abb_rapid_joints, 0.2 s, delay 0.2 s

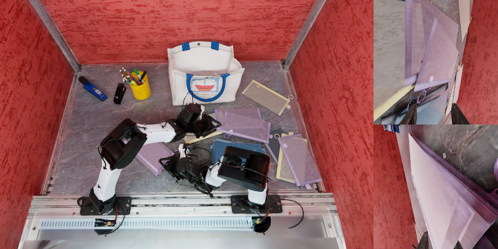R joints 69 106 28 52 8 95, 173 79 35, 44 78 -44, -21 -38 -90, 22. L joints -49 123 74 16 22 -76, 325 -159 68, 23 -83 -51, 13 -49 86, 37. Camera -142 -30 982, 47 0 -88, -1 -100 -1
T_ROB_R: MoveAbsJ [69.4,106.1,27.8,52.4,7.6,95.0], vmax, fine, tool0;
T_ROB_R: g_MoveTo 22.0;
T_ROB_L: MoveAbsJ [-48.5,122.6,74.1,16.0,22.2,-76.0], vmax, fine, tool0;
T_ROB_L: g_MoveTo 37.0;

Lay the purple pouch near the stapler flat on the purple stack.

T_ROB_R: MoveAbsJ [69.0,97.4,34.8,24.9,6.4,96.2], vmax, fine, tool0;
T_ROB_R: g_MoveTo 34.6;
T_ROB_L: g_MoveTo 38.0;
